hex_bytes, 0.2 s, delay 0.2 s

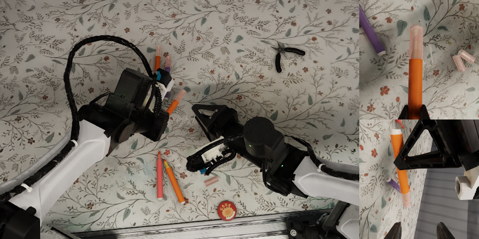R 42 718 236, -73 32 61, -22 -94 24, 36. L -47 759 237, 43 86 28, 82 -24 -52, 14. Camera 849, -1 96 30, 100 1 0

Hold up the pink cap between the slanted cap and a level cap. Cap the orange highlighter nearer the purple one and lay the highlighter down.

8CB672751B2D7859449E49008139969C88596D7FFF
